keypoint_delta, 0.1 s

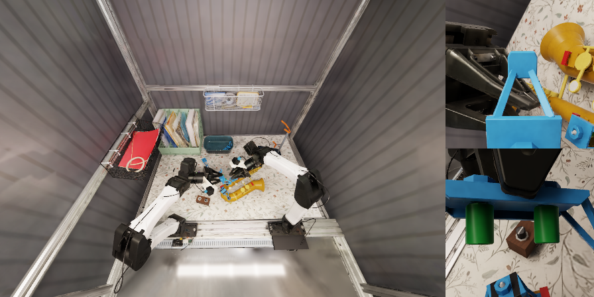R 49 682 357, -81 46 -36, -34 12 93, 20. L -24 655 331, 93 32 17, -22 86 -46, 31. Camera 897, -1 77 63, 100 1 0

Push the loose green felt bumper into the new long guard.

R505499499498498502502498494 L500500500507473514493527486
